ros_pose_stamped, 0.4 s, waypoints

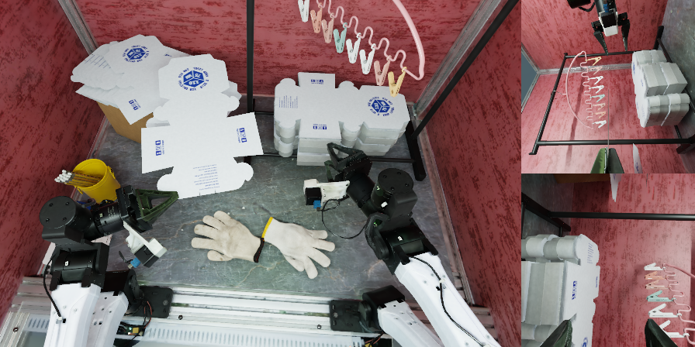R 304 -167 277, 85 49 -18, 16 8 98, 53. L 169 168 295, 44 -90 2, 7 1 -100, 2. Camera -88 -23 853, 50 2 -86, 6 -100 1
right_pose: {position: {x: 0.3040, y: -0.1672, z: 0.2772}, orientation: {x: 0.386, y: 0.663, z: 0.556, w: 0.319}}
right_gripper: {position: 0.0531}
left_pose: {position: {x: 0.1692, y: 0.1676, z: 0.2951}, orientation: {x: -0.133, y: 0.686, z: -0.692, w: 0.184}}
left_gripper: {position: 0.0016}

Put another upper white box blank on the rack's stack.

right_pose: {position: {x: 0.2524, y: -0.1504, z: 0.2794}, orientation: {x: 0.223, y: 0.702, z: 0.641, w: 0.218}}
right_gripper: {position: 0.0540}
left_pose: {position: {x: 0.1278, y: 0.1376, z: 0.2805}, orientation: {x: -0.076, y: 0.699, z: -0.704, w: 0.096}}
left_gripper: {position: 0.0000}
